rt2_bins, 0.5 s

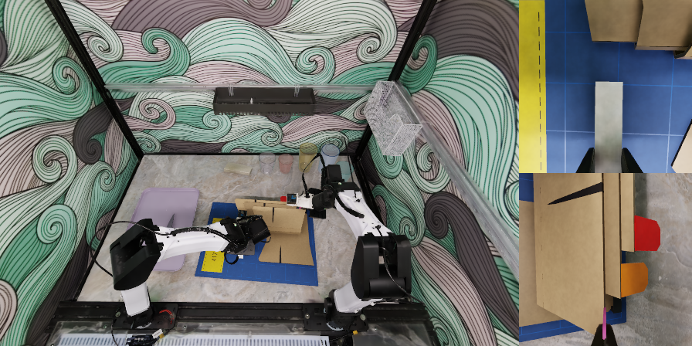R 338 -227 134, 32 40 -86, 95 -6 32, 1. L 223 5 56, 36 2 -93, -4 -100 -3, 18. Camera -127 -68 887, 65 1 -76, 1 -100 0

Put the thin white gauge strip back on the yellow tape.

0 89 130 137 128 128 128 255 132 185 126 127 129 129 223
